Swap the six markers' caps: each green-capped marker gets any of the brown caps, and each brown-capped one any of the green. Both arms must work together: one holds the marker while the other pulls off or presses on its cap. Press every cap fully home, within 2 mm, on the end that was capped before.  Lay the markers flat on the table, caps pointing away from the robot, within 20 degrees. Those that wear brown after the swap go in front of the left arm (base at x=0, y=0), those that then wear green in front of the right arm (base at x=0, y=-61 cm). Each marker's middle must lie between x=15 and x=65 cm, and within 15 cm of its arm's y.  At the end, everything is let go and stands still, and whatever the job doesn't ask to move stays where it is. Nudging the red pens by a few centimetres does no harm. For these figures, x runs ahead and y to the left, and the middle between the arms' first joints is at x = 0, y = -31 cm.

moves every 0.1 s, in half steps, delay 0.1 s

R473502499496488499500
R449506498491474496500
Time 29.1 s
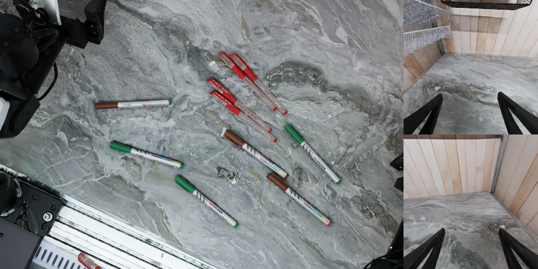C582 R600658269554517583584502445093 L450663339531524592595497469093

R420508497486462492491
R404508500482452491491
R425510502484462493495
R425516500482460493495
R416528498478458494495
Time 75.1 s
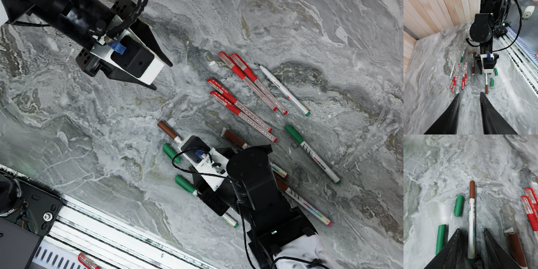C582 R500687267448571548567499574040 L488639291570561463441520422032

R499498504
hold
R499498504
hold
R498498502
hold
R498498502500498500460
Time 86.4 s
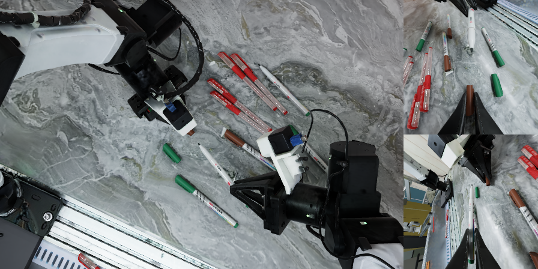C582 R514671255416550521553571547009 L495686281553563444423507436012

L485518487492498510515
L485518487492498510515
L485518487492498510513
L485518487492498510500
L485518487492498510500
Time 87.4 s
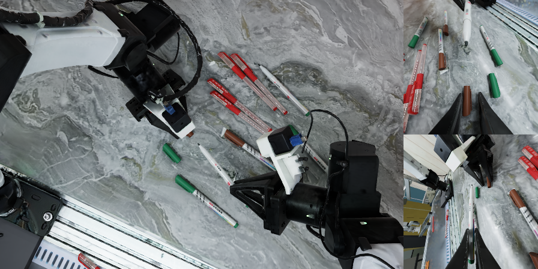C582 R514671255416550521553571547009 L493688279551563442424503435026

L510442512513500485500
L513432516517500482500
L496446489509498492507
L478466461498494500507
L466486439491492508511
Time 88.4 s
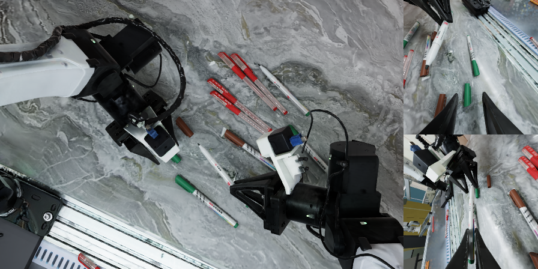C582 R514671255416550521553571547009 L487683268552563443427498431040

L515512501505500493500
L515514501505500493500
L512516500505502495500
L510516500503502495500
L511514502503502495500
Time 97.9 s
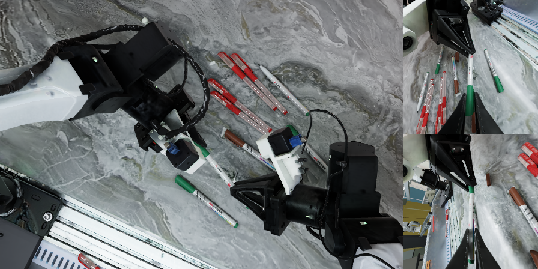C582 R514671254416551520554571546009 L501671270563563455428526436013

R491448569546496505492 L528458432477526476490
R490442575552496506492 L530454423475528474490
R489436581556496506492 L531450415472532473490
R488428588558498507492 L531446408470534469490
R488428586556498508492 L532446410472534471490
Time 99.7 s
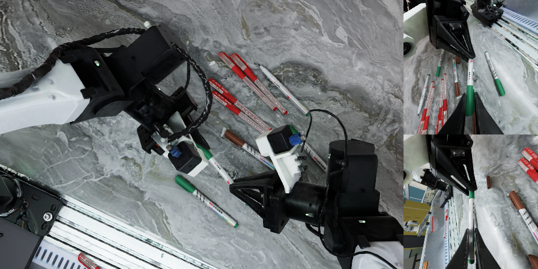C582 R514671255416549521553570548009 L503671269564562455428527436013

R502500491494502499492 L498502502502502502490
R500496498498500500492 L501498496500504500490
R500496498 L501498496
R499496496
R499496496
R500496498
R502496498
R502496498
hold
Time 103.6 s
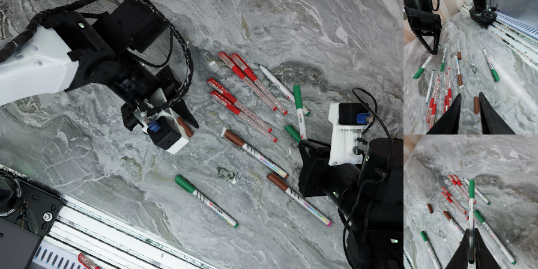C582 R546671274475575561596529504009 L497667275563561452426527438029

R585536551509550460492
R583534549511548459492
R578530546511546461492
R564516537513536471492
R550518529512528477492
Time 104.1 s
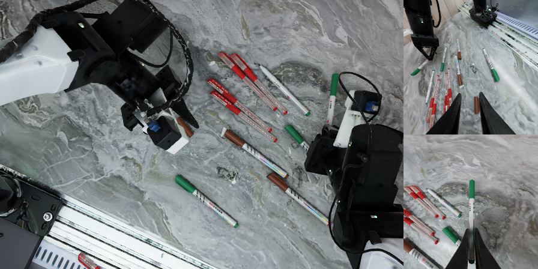C582 R559680281510576564597506478009 L497667275563561452426527438029

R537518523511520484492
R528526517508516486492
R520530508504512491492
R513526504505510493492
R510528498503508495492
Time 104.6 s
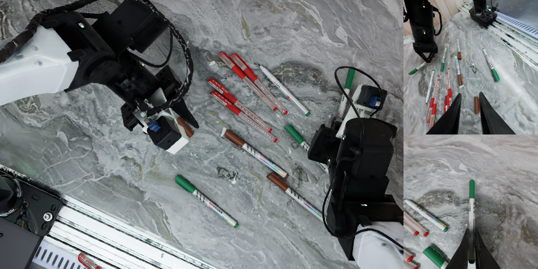C582 R564683285519572567596502471009 L497667275563561452426527438029

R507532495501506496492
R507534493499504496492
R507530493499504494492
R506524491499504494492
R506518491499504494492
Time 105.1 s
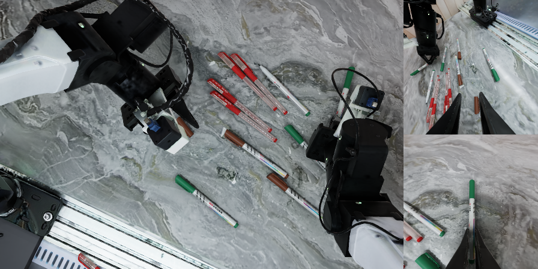C582 R564685286519571567596502470009 L497667275563561452426527438029

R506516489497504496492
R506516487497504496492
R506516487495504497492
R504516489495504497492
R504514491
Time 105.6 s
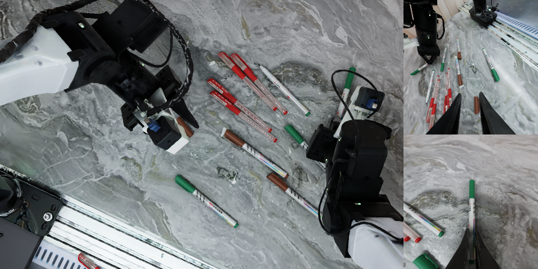C582 R564686285520571567595501470009 L497667275563561452426527438029

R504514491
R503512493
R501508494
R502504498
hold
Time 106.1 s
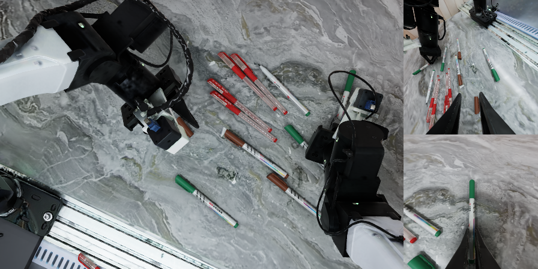C582 R564687285522572566595500469009 L497667276563561452426527438029

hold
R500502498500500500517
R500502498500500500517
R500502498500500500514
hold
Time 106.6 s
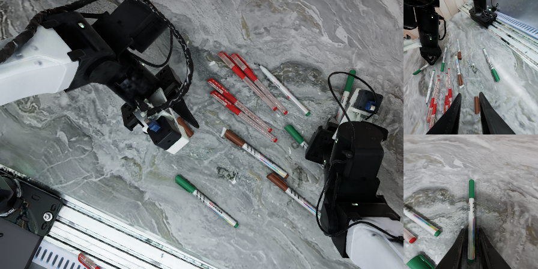C582 R565687284522571566595500468024 L497667276563561452426527438029

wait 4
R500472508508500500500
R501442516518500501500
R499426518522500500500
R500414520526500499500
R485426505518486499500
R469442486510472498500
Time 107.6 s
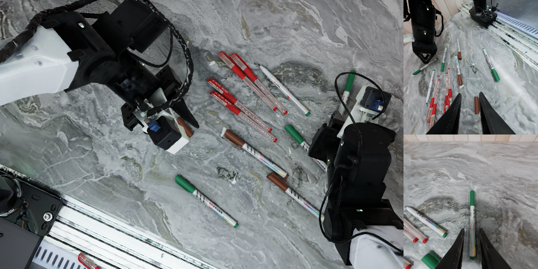C582 R565678286522565573595503469025 L497667276563561452426527438029

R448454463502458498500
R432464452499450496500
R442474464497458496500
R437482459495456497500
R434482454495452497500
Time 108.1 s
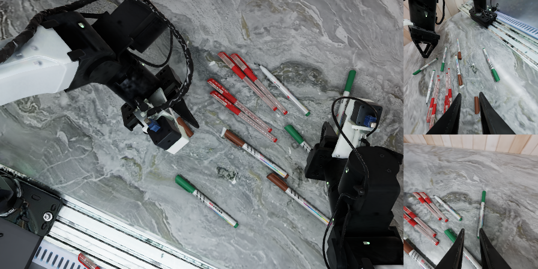C582 R556672279507564576599502489025 L497667276563561452426527438029

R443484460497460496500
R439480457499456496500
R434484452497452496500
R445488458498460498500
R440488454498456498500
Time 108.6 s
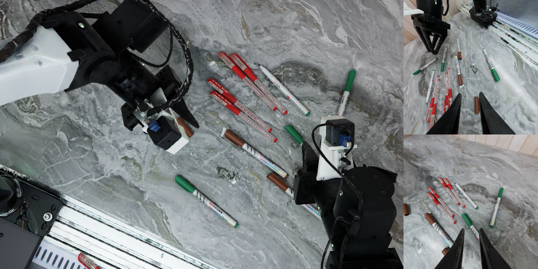C582 R546670271490566575599500513025 L497667276563561452426527438029

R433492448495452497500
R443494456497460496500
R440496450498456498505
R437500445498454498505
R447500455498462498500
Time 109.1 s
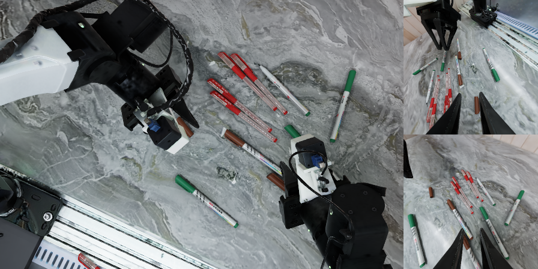C582 R536670263475568569594499535029 L497667276563561452426527438029

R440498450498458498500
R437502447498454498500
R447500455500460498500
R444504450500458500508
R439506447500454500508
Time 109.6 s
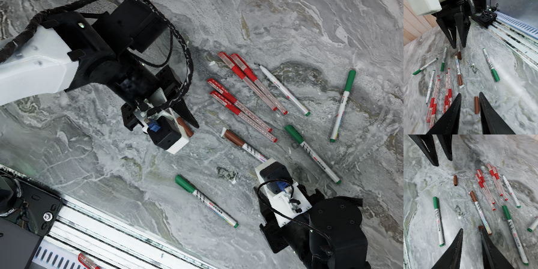C582 R526672255462570560583499555033 L497667276563561452426527438029

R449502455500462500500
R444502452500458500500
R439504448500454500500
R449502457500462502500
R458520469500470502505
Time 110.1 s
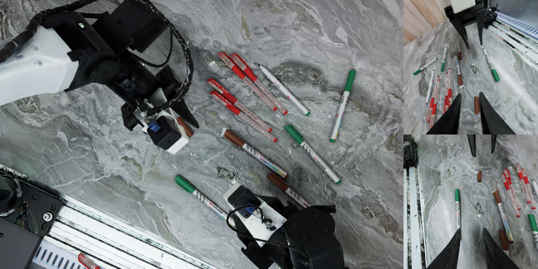C582 R515675246449572547567499574037 L497667276563561452426527438029

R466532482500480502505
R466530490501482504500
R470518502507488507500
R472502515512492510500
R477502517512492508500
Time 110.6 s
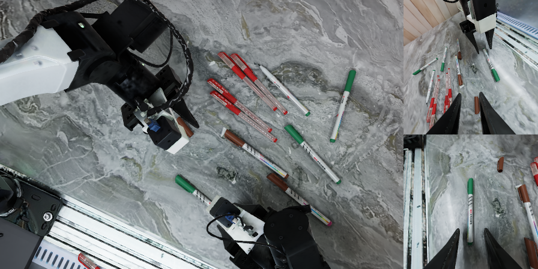C582 R512684242448575540562501579041 L497667276563561452426527438029

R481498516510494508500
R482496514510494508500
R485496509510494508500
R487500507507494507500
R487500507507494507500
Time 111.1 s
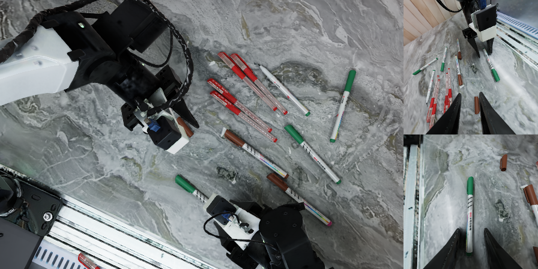C582 R511687244447574542562500579041 L497667276563561452426527438029

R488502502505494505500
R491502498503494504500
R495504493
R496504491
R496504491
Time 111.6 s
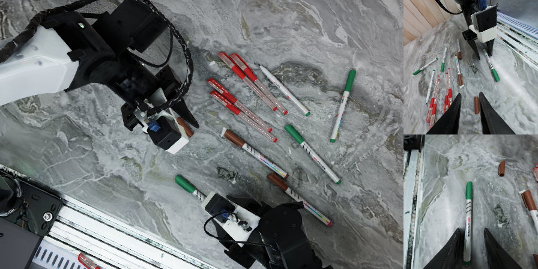C582 R510687245445571544561499579041 L497667276563561452426527438029

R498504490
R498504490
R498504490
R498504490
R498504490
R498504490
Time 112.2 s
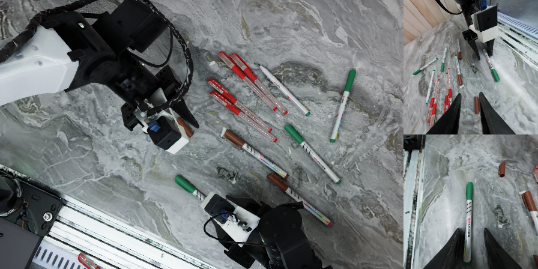C582 R510687245445571543560498580041 L497667276563561452426527438029

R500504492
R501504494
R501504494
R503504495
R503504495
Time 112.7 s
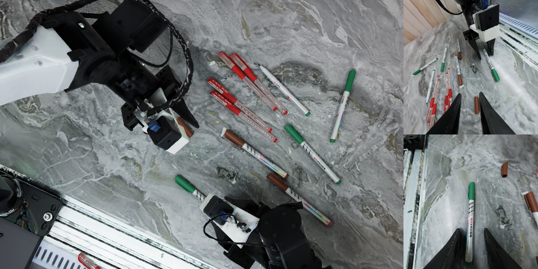C582 R509687245444571542559499581041 L497667276563561452426527438029

R503504495
R502502498
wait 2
R502502500500502500460
R502502500500502500460
R505502503500504500481
R505500505500504498492
R505502505500504498492
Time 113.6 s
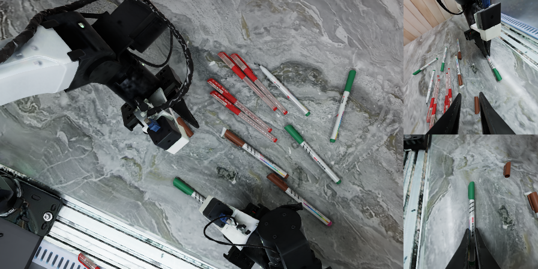C582 R509687244443571541558500581009 L497667276563561452426527438029

R505500505500504498492
R503500504
R503500504
R500480512509502502492
R496458519518502507492
R492448522520502510492
R484440525525500514492
R483436526508502523492
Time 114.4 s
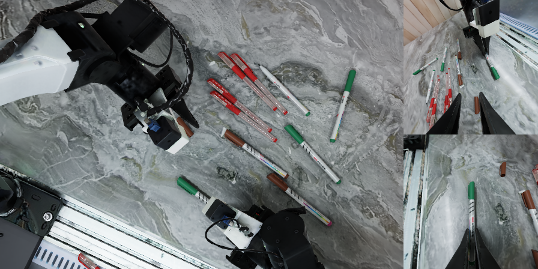C582 R510685244445570545560497580009 L497667276563561452426527438029

R482436522492504532492
R480436522477506539492
R477430531474506546492
R478432533471504548492
R484440532469502549492
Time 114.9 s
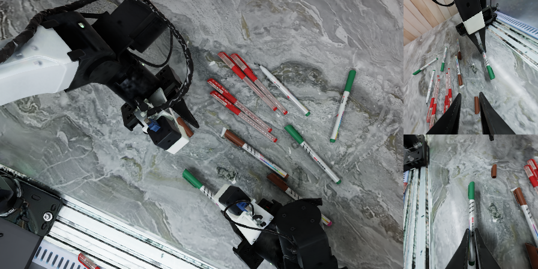C582 R512680246439569539567518572009 L497667276563561452426527438029

R486446531467502549492
R486444531469502549492
R486442533471500548492
R486442535473500548492
R491442536473502550492 L504510491500500500508
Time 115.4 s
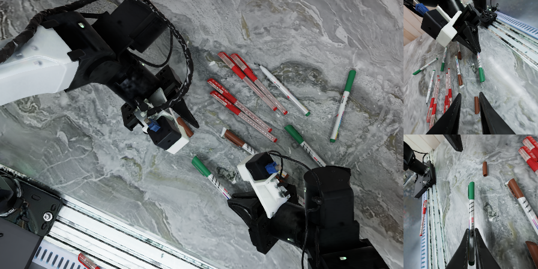C582 R514679250430566527567548557009 L497667276563561452426527438029

R492444534473502548492 L509520482500500500508
R489448529485500539492 L513526473500500502505
R484452523497496529492 L514528469
R483456518508494523492 L517524474
R486458521512494518492 L515522485
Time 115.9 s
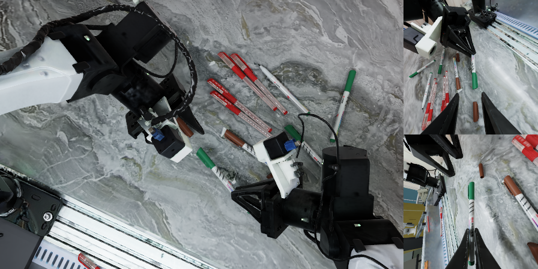C582 R515676252420558518560569541009 L499669272563560451426528439037

R486460525515494515492 L512522488
R489462527515496513492 L510520488
R491466526514496511492 L510520486
R493476518512498510492 L509520484
R496486511507498507492 L506520487
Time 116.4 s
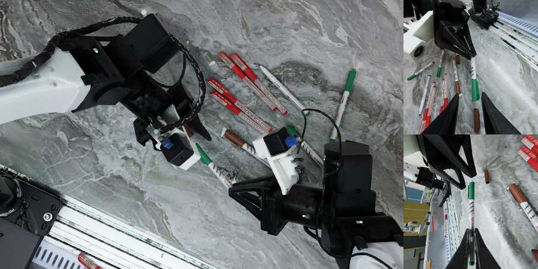C582 R514673254417553519555571544009 L501670270564560451427528438037

R499496504 L502518489
L499516494
L499514494
L497514494
L497514494
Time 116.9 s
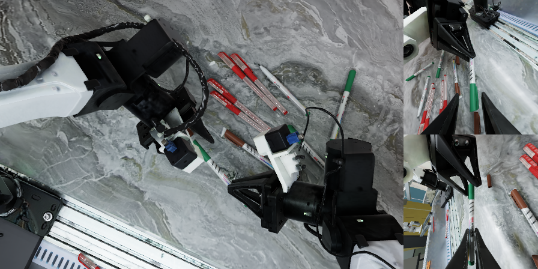C582 R513671255416550520553571546009 L502671269564560452427528438037

L497512494
L498506498
hold
hold
hold
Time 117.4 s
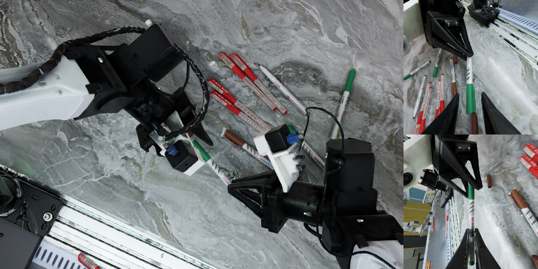C582 R513671255416550520553571546009 L502673269563561452427527438037

L502496498500500498483
L502492498500500498483
L502492498500500498470
L502492498500500498479
L502492498500500498488
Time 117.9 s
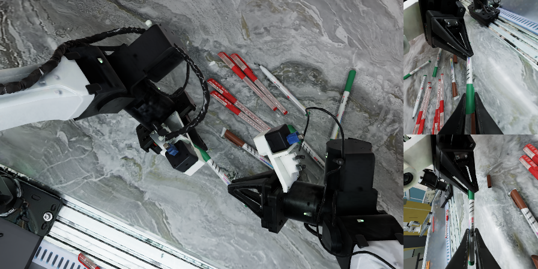C582 R514671255416550520553571546009 L502673269563561452427526437012

L502492498500502498488
L502492498500502498488
L502492498
L502492498
R503506481487502496492 L494498513507496505490
R505510464475502495492 L487502529512490512490
R507512452464504495492 L484502542518484517490
R509514441458504494492 L478502555520480521490
